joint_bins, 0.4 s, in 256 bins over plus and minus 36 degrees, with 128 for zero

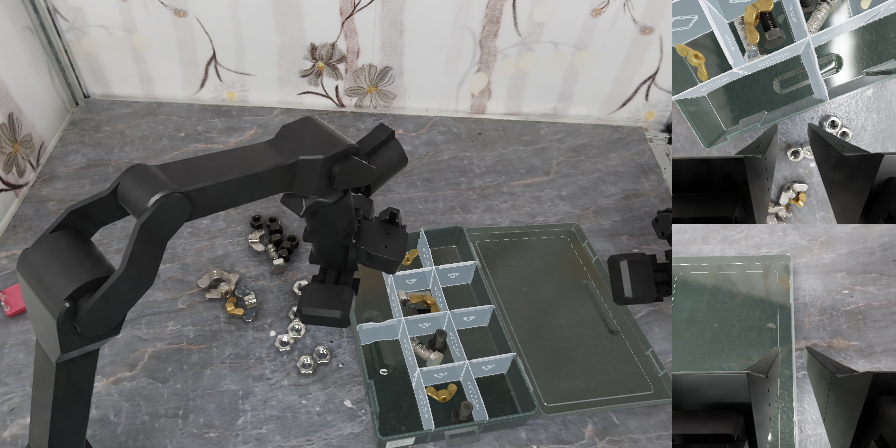R joints -24 93 55 -31 -24 -31, 345 -380 65, 47 24 -85, 24 -96 -14, 22. L joints -42 116 95 -65 6 55, 290 21 81, -1 -14 -99, -99 12 0, 27. Camera -120 2 701, 64 5 -76, 8 -100 0

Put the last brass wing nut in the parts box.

128 128 128 128 128 128 67 182 91 67 138 110 61 80
